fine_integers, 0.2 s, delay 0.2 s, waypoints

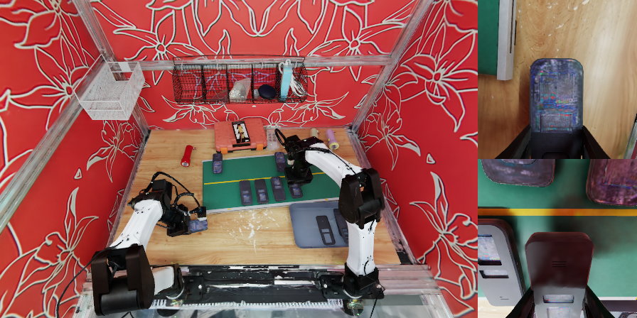R 372 -159 67, -2 -1 -100, 10 -99 0, 47. L 195 275 62, 4 -31 -95, -98 -18 1, 47. Camera -99 63 864, 61 2 -79, 0 -100 -2
37229,-15870,6678,31319,1568,-350,4731,19549,27522,6153,22398,-18567,3420,4686

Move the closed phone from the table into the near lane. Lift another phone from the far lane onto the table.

37487,-16065,5897,31308,1580,-456,344,18043,27407,4409,20830,-19769,3641,251
